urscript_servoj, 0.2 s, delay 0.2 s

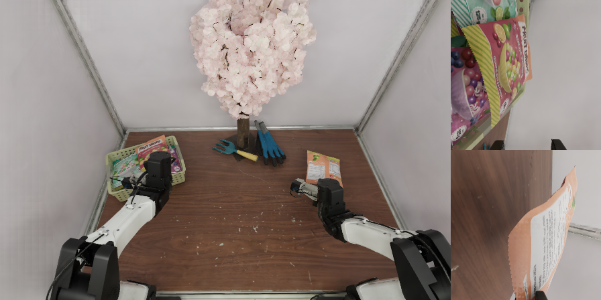R joints 16 81 29 22 31 -75, 379 -289 108, 85 -29 -44, 43 -13 90, 8. L joints -12 80 49 2 -30 -108, 417 311 189, 83 34 -44, 39 21 90, 34. Camera -112 52 882, 64 2 -76, 0 -100 -2
servoj([0.2722, 1.4150, 0.5009, 0.3850, 0.5352, -1.3038]) # right
rq_move(232) # right
servoj([-0.2018, 1.3937, 0.8522, 0.0282, -0.5210, -1.8886]) # left
rq_move(162) # left

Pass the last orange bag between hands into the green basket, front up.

servoj([0.2738, 1.4130, 0.5040, 0.3938, 0.5390, -1.3021]) # right
rq_move(255) # right
rq_move(161) # left
